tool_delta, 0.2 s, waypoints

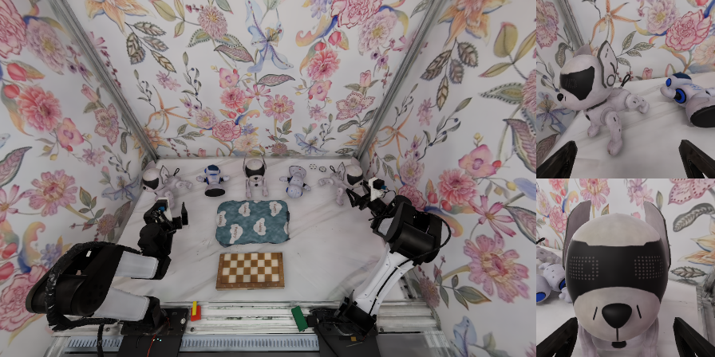R 385 687 523, -47 4 88, 88 -1 47, 90. L -387 661 412, -20 9 98, 96 20 18, 96. Camera 796, 0 77 64, 100 0 0

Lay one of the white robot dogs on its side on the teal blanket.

R495495513503498503499
